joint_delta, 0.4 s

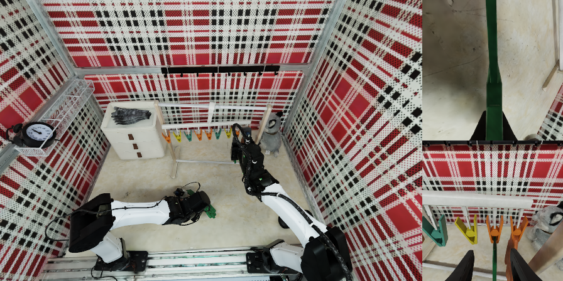R joints 25 70 52 10 19 3, 400 -177 308, 98 11 -15, 11 -99 -1, 41. L joints -64 93 50 -13 -20 -110, 220 -17 62, 53 -31 -79, 60 -52 61, 8. Camera -122 -62 885, 67 1 -75, 1 -100 0

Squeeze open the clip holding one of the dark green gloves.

R500500500500501500501 L501502500490489501492
